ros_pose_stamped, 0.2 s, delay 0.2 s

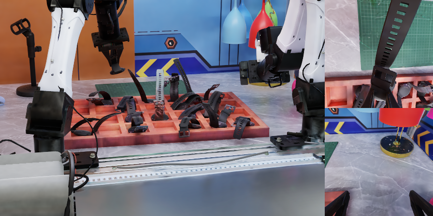R 374 -317 82, 91 -15 -40, -14 -99 4, 96. L 463 106 126, 31 -14 -94, -3 -99 14, 19. Camera -1071 299 471, 93 -21 -30, -22 -98 0
right_pose: {position: {x: 0.3742, y: -0.3173, z: 0.0817}, orientation: {x: 0.835, y: -0.049, z: 0.545, w: 0.055}}
right_gripper: {position: 0.0964}
left_pose: {position: {x: 0.4629, y: 0.1059, z: 0.1260}, orientation: {x: 0.985, y: -0.005, z: 0.159, w: 0.071}}
left_gripper: {position: 0.0188}

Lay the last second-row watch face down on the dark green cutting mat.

right_pose: {position: {x: 0.3742, y: -0.3173, z: 0.0817}, orientation: {x: 0.835, y: -0.050, z: 0.546, w: 0.056}}
left_pose: {position: {x: 0.5109, y: 0.0925, z: 0.0861}, orientation: {x: 0.982, y: -0.009, z: 0.172, w: 0.078}}
left_gripper: {position: 0.0140}
